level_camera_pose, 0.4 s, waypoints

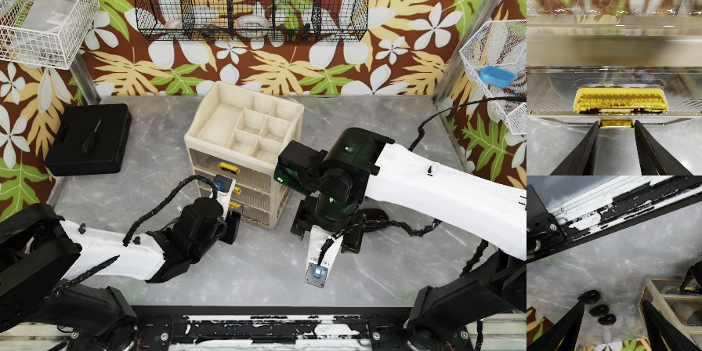R 115 585 282, 0 100 1, -95 0 33, 73. L -75 690 419, 35 48 80, 92 0 -40, 48. Camera 761, 0 80 60, 100 0 0
R529646320500600501405500533073 L481673355535548580592500460048

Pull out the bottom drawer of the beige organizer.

L476673344533553578592501461004
